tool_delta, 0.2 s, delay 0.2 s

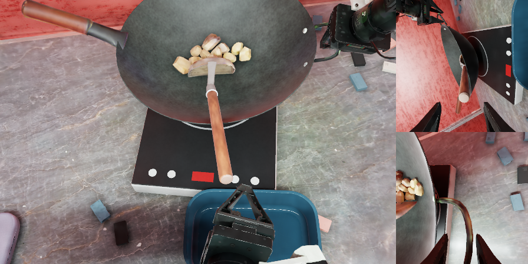R 217 545 488, -27 88 40, 96 30 -1, 32. L 18 468 148, 16 39 91, -23 91 -35, 49. Camera 725, -7 87 49, 100 8 0

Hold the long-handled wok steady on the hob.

R502501456500502506501 L490501488501496500501
